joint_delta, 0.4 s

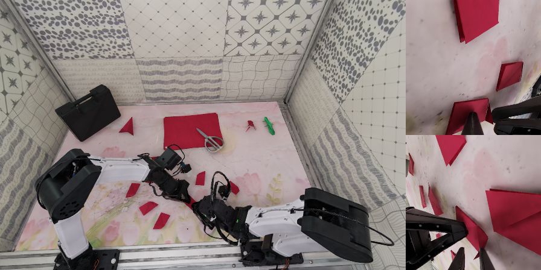R joints 66 73 13 18 13 99, 156 -55 25, 50 56 -66, -43 -50 -75, 16. L joints -45 110 60 -24 37 -26, 187 -25 15, -28 -59 -76, -29 -70 65, 0. Camera -106 -68 794, 62 -3 -79, -5 -100 0

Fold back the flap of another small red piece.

R500456533438490497500 L499519489483457498500
